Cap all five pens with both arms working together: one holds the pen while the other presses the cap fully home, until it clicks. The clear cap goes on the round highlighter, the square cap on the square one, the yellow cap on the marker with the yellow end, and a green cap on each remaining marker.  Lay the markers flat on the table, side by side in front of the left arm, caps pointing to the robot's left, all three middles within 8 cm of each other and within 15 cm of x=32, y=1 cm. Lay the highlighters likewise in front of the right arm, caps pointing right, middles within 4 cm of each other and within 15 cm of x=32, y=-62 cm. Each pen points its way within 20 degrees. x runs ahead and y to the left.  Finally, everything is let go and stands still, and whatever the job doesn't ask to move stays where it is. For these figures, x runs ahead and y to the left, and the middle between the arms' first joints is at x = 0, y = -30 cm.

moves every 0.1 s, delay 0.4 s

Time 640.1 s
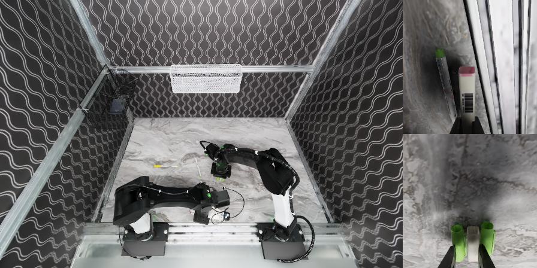C551 R524723352501600500598499480022 L500715300497600500480499402011

R497495501 L509486502501499496490
R497495501 L508487502501499496490
R497495501 L506492501
R498495501 L501497500
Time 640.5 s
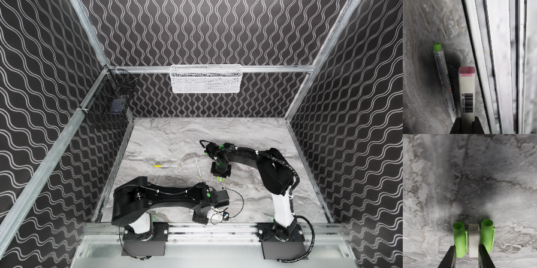C551 R524722352501600500598499480022 L499714300496600499480499402011

R498496501
R498496500
R498496500
R498497500
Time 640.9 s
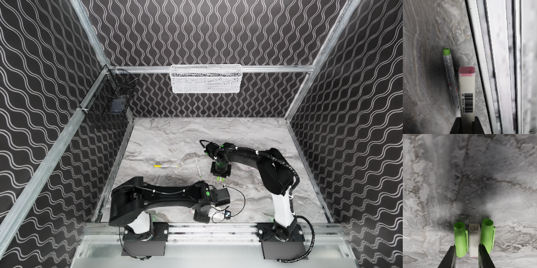C551 R524722352501600500598499480022 L501711300500600500480500402011

hold
hold
hold
hold
